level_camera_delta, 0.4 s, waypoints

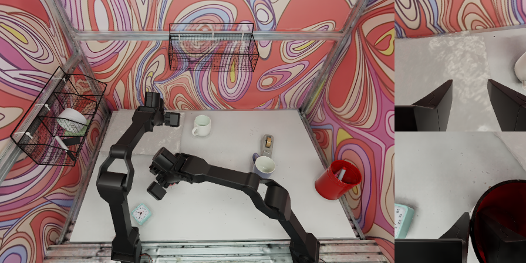R -145 751 392, -53 79 31, 51 0 86, 6. L -162 692 666, 10 70 71, 99 -1 -13, 35. Camera 865, 0 76 64, 100 0 0

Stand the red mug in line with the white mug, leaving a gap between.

R608492591500528501494 L500500500500500500499
